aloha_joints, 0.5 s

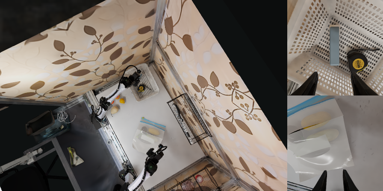R joints 18 94 89 -71 -1 -2, 328 -196 179, 22 9 -97, 35 -94 0, 28. L joints 15 129 127 -70 -4 -10, 489 448 149, 29 16 -94, 43 -90 -2, 59. Camera 421 165 1404, 5 9 -99, 87 -49 0
[0.264, 2.244, 2.225, -1.227, -0.069, -0.181, 0.64, 0.311, 1.645, 1.555, -1.243, -0.010, -0.036, 0.30]

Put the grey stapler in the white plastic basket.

[0.263, 2.185, 2.214, -1.237, -0.072, -0.185, 0.64, 0.311, 1.645, 1.555, -1.243, -0.010, -0.036, 0.30]
